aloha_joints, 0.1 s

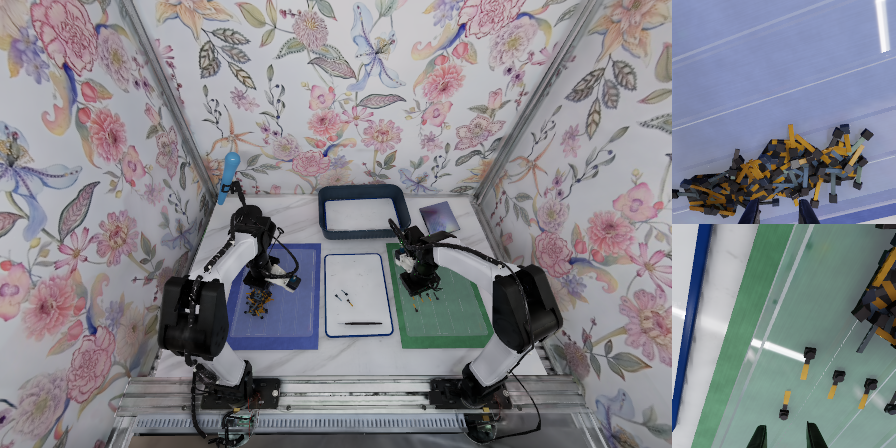R joints 23 98 67 -61 0 -1, 269 -190 64, -2 -2 -100, 40 -92 1, 20. L joints -9 94 68 -65 0 101, 278 266 91, 0 0 -100, -94 33 0, 21. Camera -138 65 873, 64 -1 -76, 0 -100 1
[-0.154, 1.633, 1.189, -1.136, 0.008, 1.767, 0.22, 0.405, 1.708, 1.174, -1.062, 0.007, -0.010, 0.21]

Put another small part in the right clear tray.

[-0.154, 1.633, 1.189, -1.136, 0.008, 1.767, 0.22, 0.519, 1.764, 1.261, -1.087, 0.004, 0.090, 0.22]
